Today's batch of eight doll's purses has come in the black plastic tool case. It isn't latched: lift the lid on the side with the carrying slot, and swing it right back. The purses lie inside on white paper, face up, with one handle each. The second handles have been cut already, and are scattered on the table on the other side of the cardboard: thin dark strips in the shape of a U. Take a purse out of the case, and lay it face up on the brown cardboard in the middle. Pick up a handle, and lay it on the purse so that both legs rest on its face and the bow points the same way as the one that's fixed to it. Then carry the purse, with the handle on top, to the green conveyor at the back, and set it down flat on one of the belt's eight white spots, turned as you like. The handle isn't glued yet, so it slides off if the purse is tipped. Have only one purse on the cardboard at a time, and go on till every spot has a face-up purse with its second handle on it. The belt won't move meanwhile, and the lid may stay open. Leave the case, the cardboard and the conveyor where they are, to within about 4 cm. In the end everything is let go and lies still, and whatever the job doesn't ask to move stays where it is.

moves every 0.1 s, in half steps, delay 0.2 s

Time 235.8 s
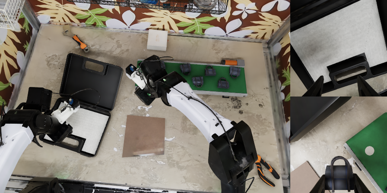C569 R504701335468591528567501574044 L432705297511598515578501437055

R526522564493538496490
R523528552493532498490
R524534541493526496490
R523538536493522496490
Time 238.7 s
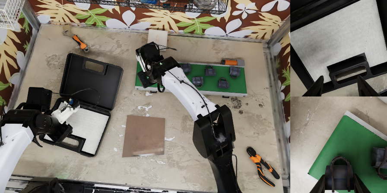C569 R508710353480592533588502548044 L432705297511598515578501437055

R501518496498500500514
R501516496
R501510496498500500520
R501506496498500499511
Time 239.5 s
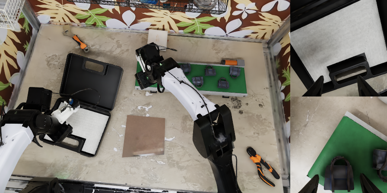C569 R508711353480592534588502548067 L432705297511598515578501437055

R521444458
R532442439
R539438425
R538434427507500504500
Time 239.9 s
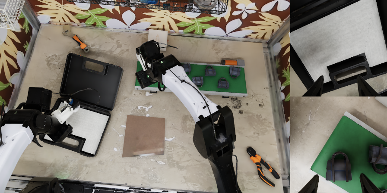C569 R509707350482593531588501548067 L432705297511598515578501437055

R532440437512500507500
R532450439512500505500
R531456439510500506500
R532458439510500506500
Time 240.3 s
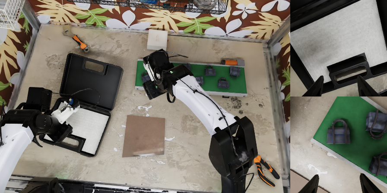C569 R518702336483594529588501548067 L432705297511598515578501437055

R532458437510500506500
R532458435510500506500
R521464458508500506500
R518468463507500504500
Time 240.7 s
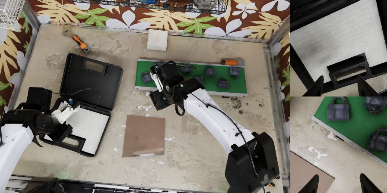C569 R523700326482594530588501548067 L432705297511598515578501437055

R516472463507500504500
R522478456
R516474465505500503500
R510474473505500505500
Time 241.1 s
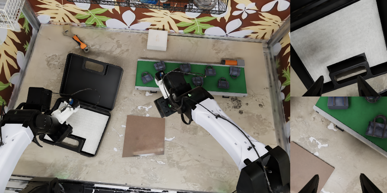C569 R527698320482593531588501548067 L432705297511598515578501437055

R510478475505500503500
R512482472
R510480475
R510480475
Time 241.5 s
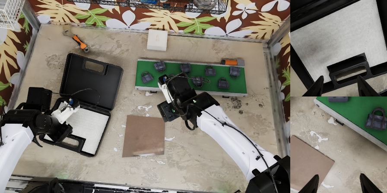C569 R529697316481593532588501548067 L432705297511598515578501437055

R510482475
R510484475
R507484480
R506486484
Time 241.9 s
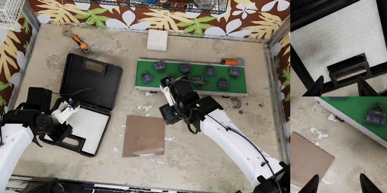C569 R530696314481593532588501548067 L432705297511598515578501437055

R503486487
R503488489
R503486489
R503488489
R502488491
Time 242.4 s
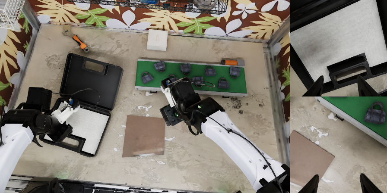C569 R530696313481593532588501548067 L432705297511598515578501437055

R502492493
R501500496
R501504496
hold
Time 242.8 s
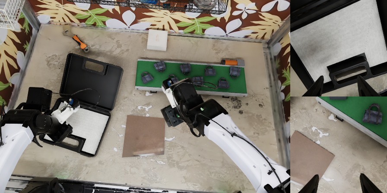C569 R531694312480592534588501548067 L432705297511598515578501437055

hold
hold
hold
hold
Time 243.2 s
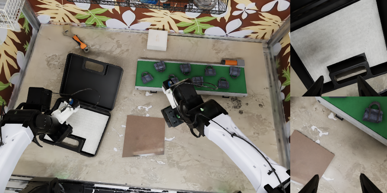C569 R531694312481592534588501547067 L432705297511598515578501437055

hold
hold
hold
hold
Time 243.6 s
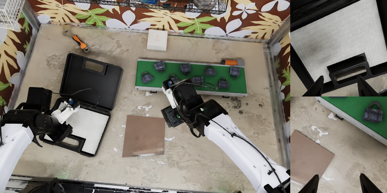C569 R531694312481592534588501547067 L432705297511598515578501437055

hold
hold
hold
hold
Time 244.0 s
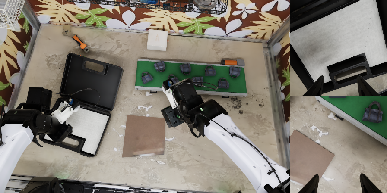C569 R531694312481592534588501547067 L432705297511598515578501437055

hold
hold
hold
hold
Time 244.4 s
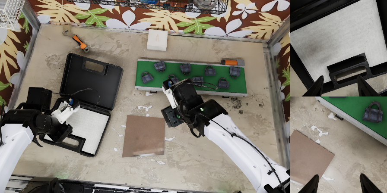C569 R531694312481592534588501547067 L432705297511598515578501437055

done
